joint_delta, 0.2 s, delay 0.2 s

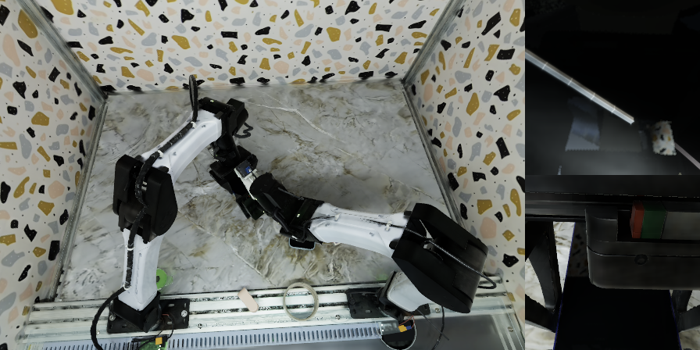R joints 54 99 50 10 11 9, 299 40 86, 63 49 -60, 63 -78 2, 71. L joints -29 130 113 -83 20 -65, 326 62 78, -31 -23 -92, 61 -79 -1, 74. Camera -8 10 775, 45 -1 -89, -5 -100 -1

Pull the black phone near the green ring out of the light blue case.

R495492503503489501459 L500504501503492504460
